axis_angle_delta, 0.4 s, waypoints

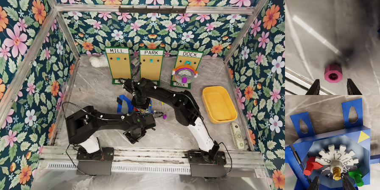R 267 65 67, 1 1 -100, -24 -97 -1, 33. L 91 86 31, -2 2 -100, 66 -75 -2, 36. Camera -187 37 990, 51 2 -86, 3 -100 0

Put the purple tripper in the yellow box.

right position: -1.7 -4.4 2.9; rotation: -0.71 -0.41 -0.57 2.8; gripper: 3.4
left position: 0.2 0.1 -1.5; rotation: -0.33 -0.19 -0.92 0.4; gripper: 3.6
